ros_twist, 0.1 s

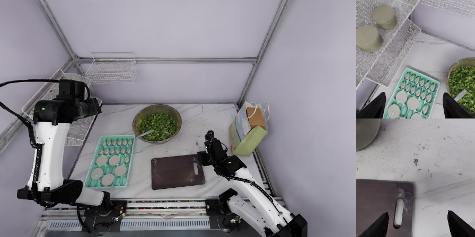R 226 -217 140, 61 11 -78, 18 -98 0, 79. L 322 340 392, 65 32 -69, 43 -90 -1, 72. Camera -131 -60 876, 64 -1 -77, -1 -100 0

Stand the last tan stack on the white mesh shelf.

right_twist: {linear: {x: 0.000, y: 0.000, z: 0.000}, angular: {x: 0.00, y: 0.00, z: 0.00}}
right_gripper: {position: 0.080}
left_twist: {linear: {x: 0.002, y: -0.001, z: -0.006}, angular: {x: 0.00, y: 0.00, z: 0.00}}
left_gripper: {position: 0.072}
